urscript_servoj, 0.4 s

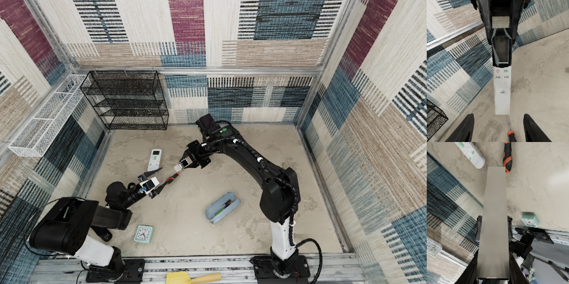R joints 36 111 108 -56 -38 85, 326 49 230, -5 73 -68, -66 -54 -53, 28. L joints -8 89 13 77 43 33, 311 145 163, 63 -78 0, -66 -53 -54, 56. Camera -114 -61 890, 64 0 -77, -2 -100 -1
servoj([0.6240, 1.9430, 1.8814, -0.9839, -0.6640, 1.4843]) # right
rq_move(178) # right
servoj([-0.1447, 1.5573, 0.2250, 1.3458, 0.7433, 0.5750]) # left
rq_move(102) # left

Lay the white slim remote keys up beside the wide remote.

servoj([0.6233, 1.9297, 1.8734, -0.9761, -0.6624, 1.4796]) # right
rq_move(227) # right
servoj([-0.1448, 1.5577, 0.2250, 1.3449, 0.7418, 0.5748]) # left
rq_move(101) # left
